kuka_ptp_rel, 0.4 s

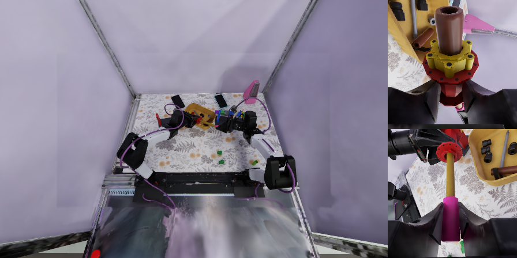R joints 5 72 39 6 -55 14, 292 -129 190, 42 87 -25, 67 -49 -56, 24. L joints -33 93 52 14 3 -89, 373 11 165, 72 -54 -44, 36 -25 90, 34. Camera -174 11 958, 51 2 -86, 1 -100 -2

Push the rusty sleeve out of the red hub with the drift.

R: PTP_REL {A1 -7.02, A2 -4.11, A3 -1.88, A4 -11.50, A5 -5.35, A6 -13.96}
R: GRIP(0.0)
L: GRIP(0.0)
